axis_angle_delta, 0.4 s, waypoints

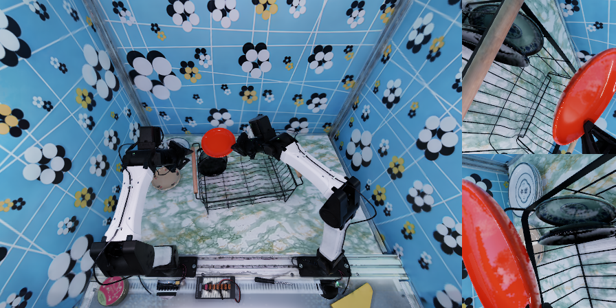R 402 49 274, 43 66 -61, -11 -63 -77, 5. L 339 231 300, 58 -49 -65, 50 -41 76, 36. Camera -134 56 882, 64 1 -77, 0 -100 -1

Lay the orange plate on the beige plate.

right position: -0.5 -0.5 0.3; rotation: 0.31 0.77 -0.55 14.5; gripper: 0.0
left position: 0.6 -3.7 2.0; rotation: -0.12 -0.05 -0.99 5.3
